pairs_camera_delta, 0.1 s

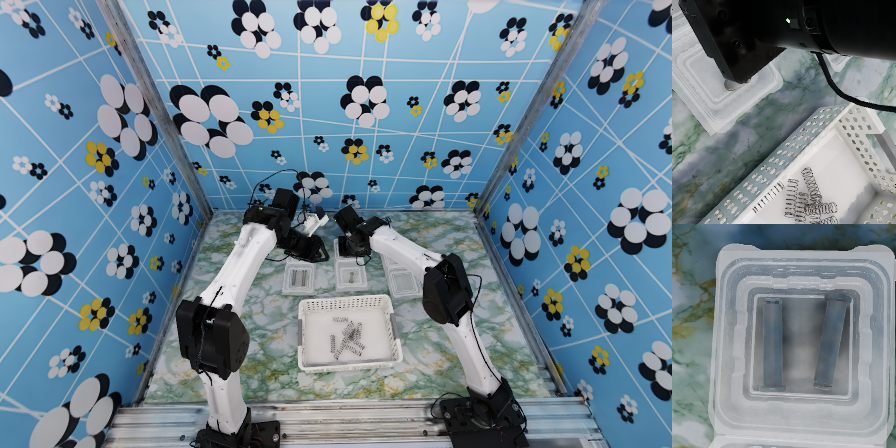R 49 94 973, -12 29 95, 99 -1 13, 25. L -40 91 778, 59 43 68, 73 7 -68, 29. Camera 878, 1 -66 -75

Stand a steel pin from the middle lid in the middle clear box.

R: position x=-8 y=-10 z=+3 rotation rx=+3.3 ry=+1.7 rz=-2.6 grip=-1 | L: position x=-3 y=-3 z=-20 rotation rx=+0.3 ry=+1.6 rz=-0.7 grip=+1
